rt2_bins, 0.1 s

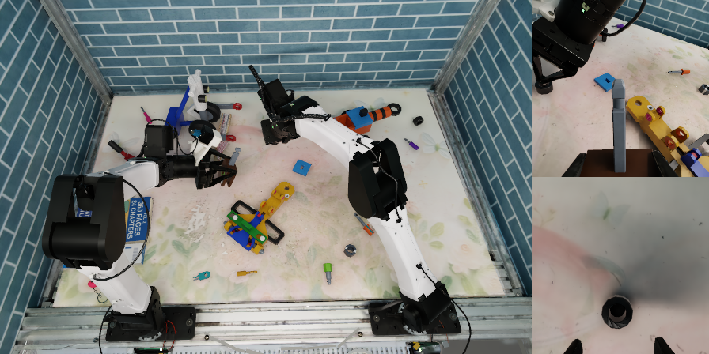R 510 -3 60, 48 12 -87, 23 -97 0, 51. L 360 125 121, 19 -92 -33, -93 -28 23, 48. Camera -100 31 833, 51 0 -86, -2 -100 -1

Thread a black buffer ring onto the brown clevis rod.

0 128 128 128 128 128 128 114 128 128 128 128 128 128 161
